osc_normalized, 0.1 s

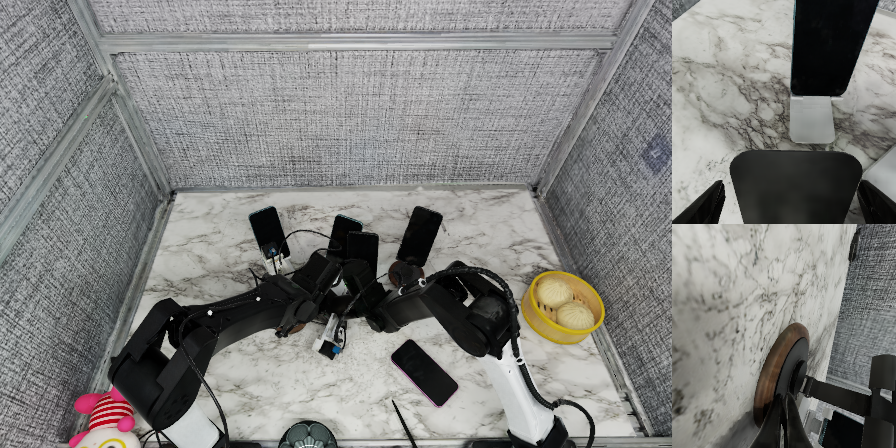R 312 132 19, 7 88 -47, 4 47 88, 0. L 339 186 107, 65 36 -67, 49 -87 0, 91. Camera -140 57 896, 64 0 -77, -1 -100 -1

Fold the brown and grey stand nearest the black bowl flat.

[-0.005, -0.004, -0.011, -0.006, 0.005, 0.000, 1.00, 0.000, 0.000, 0.000, 0.000, 0.000, 0.000, -0.91]
